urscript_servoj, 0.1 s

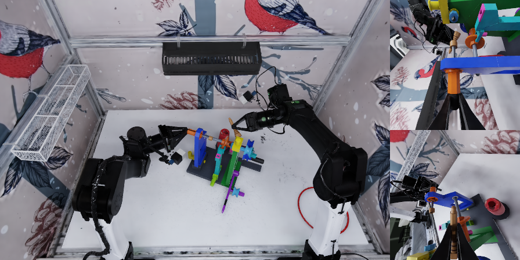R joints 11 114 104 -49 -55 -5, 432 -85 240, 13 87 -48, 59 -46 -66, 10. L joints -6 105 50 62 57 85, 421 108 229, 44 -90 4, 4 -3 -100, 16. Camera -126 71 876, 65 0 -76, -1 -100 0
servoj([0.1843, 1.9826, 1.8227, -0.8614, -0.9635, -0.0829]) # right
rq_move(227) # right
servoj([-0.1042, 1.8323, 0.8669, 1.0880, 1.0023, 1.4887]) # left
rq_move(212) # left

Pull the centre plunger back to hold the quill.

rq_move(241) # right
servoj([-0.1088, 1.8523, 0.8541, 1.1748, 0.9874, 1.4803]) # left
rq_move(227) # left
